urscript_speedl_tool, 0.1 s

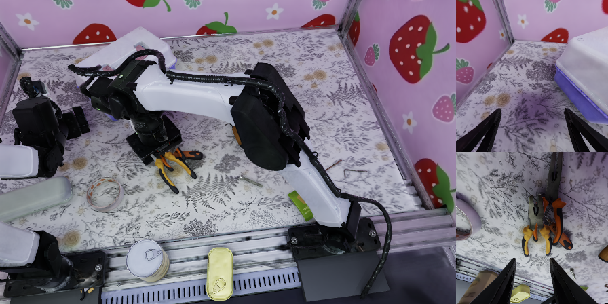R -157 610 345, 0 100 1, 77 -1 64, 51. L -440 614 462, -36 47 80, 92 7 37, 92. Camera 697, 0 86 50, 100 0 0

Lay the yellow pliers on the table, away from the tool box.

speedl(in_tool([0.001, 0.003, 0.004, 0.00, 0.00, 0.00]), a=5) # right
rq_move(117) # right
speedl(in_tool([0.000, 0.000, 0.000, 0.00, 0.00, 0.00]), a=5) # left
rq_move(0) # left
